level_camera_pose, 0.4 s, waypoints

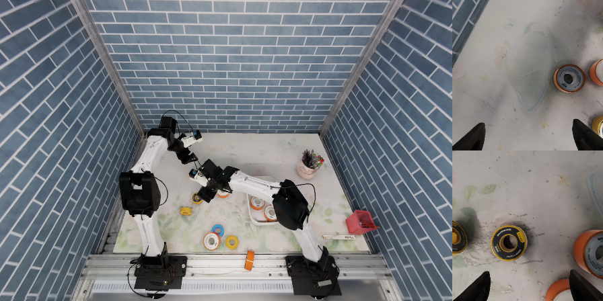R -94 827 422, -44 88 21, 42 0 91, 80. L -162 732 582, 49 81 33, 43 11 -90, 92. Camera 901, 1 78 63, 100 -1 0
R476707356456588521542500591080 L459683395549581533543511410092

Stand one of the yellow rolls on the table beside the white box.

R472707353455587518538501593079 L459683395549581534543511411093
